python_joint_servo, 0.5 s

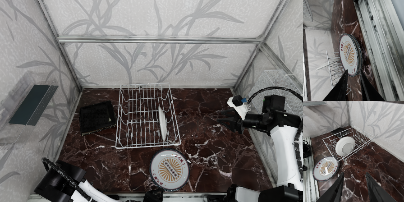R joints -18 71 75 -67 -56 -58, 283 -250 296, 49 72 -49, 82 -57 -1, 47. L joints -112 79 32 -18 -52 21, 29 20 78, 64 -53 -55, -52 23 -82, 28. Camera -117 65 882, 64 -1 -77, 0 -100 1
right.servo_j([-0.315, 1.247, 1.312, -1.161, -0.985, -1.008])
right.gripper.move(0.047)
left.servo_j([-1.950, 1.382, 0.561, -0.322, -0.916, 0.366])
left.gripper.move(0.028)

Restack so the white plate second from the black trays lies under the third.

left.servo_j([-1.950, 1.389, 0.557, -0.347, -0.940, 0.368])
left.gripper.move(0.027)
